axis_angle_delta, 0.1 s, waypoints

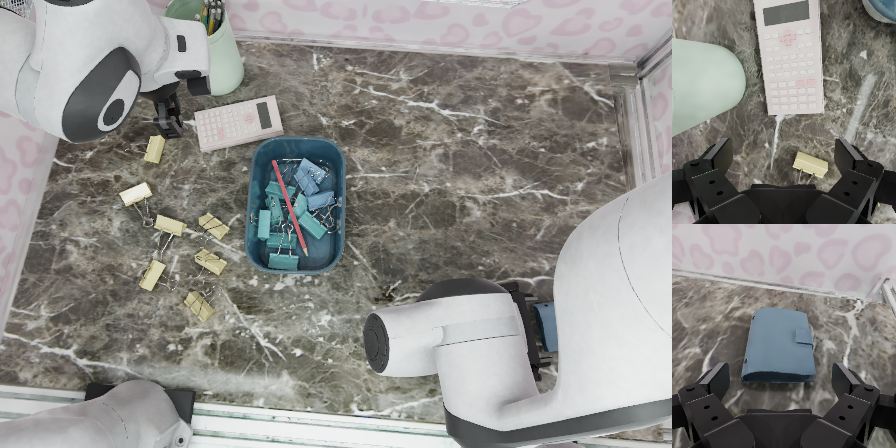R 200 -322 49, 13 -83 -53, -98 -19 4, 85. L 515 286 130, 21 9 -97, -95 -20 -22, 85. Camera 147 -3 754, 28 2 -96, 8 -100 0

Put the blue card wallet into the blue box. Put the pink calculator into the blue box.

right position: -0.1 0.0 -0.5; rotation: 0.24 -0.77 0.59 0.3
left position: -0.6 -0.8 -3.0; rotation: -0.56 0.20 0.80 8.3; gripper: 8.5
